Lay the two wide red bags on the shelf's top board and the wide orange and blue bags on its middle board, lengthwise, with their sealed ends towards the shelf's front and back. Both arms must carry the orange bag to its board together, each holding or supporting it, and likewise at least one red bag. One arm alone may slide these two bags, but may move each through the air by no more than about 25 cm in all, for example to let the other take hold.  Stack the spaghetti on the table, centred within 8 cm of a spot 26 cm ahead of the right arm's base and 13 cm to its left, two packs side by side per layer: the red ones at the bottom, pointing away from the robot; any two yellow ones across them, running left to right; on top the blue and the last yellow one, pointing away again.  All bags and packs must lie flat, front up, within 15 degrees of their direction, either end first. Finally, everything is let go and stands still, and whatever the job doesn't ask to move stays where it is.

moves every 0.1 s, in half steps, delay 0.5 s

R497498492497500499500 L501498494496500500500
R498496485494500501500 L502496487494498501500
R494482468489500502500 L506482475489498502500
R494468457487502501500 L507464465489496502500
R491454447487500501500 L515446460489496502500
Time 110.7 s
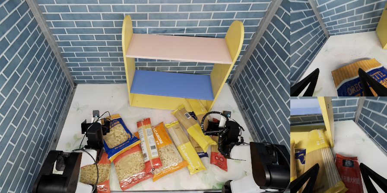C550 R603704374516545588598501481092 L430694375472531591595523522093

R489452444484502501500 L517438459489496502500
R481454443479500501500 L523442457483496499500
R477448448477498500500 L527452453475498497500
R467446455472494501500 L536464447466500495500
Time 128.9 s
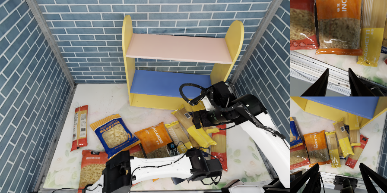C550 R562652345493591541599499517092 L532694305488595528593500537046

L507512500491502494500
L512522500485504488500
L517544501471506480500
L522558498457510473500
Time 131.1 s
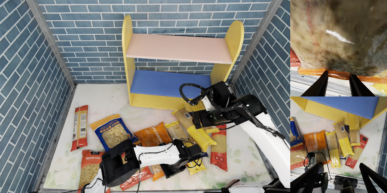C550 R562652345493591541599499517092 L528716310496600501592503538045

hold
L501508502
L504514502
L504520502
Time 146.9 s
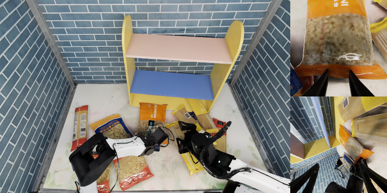C550 R540679348464540584495589455092 L506715351509583554599498487044

L498504504
hold
L503498505
L504498510
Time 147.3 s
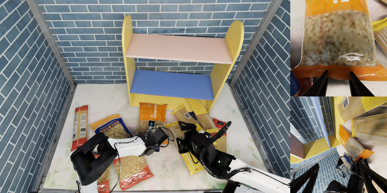C550 R540679348464540584495589455092 L506717351508584554599500486044

L507498519
L510496527
L511496533
L511496533
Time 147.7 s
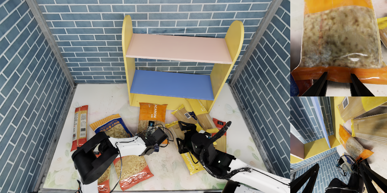C550 R540679348464540584495589455092 L505718351506584553599501486044

L511496533
L512494538
L510494536506498494500
L510494536507498493500
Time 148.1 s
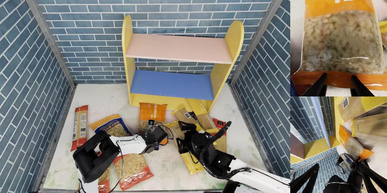C550 R540679348464540584495589455092 L505718354506584553599502486044

L510494536508498495500
L512494535508498495500
L512494535508498495500
L510494536508496495500
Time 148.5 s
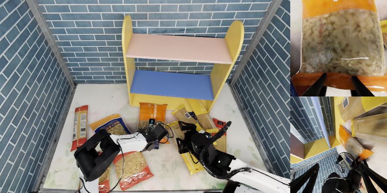C550 R540679348464540584495589455092 L505718354505586550599503485044

L510494536508496495500
L510494536510498494500
R497502502 L512490538510498494500
R495504503 L513486539510498494500
R491508508 L513476544510496494500
R486508511 L513466548510496494500
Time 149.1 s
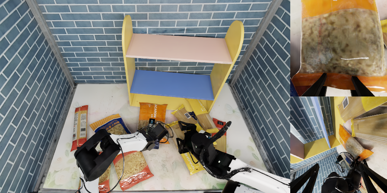C550 R540679348464540584495589455092 L505718354505587550599503485044

R481510514 L514452553510496494500
R476510515 L516436556514496492500
R475508516 L516418560515496491500
R473504517 L519400566519494488500
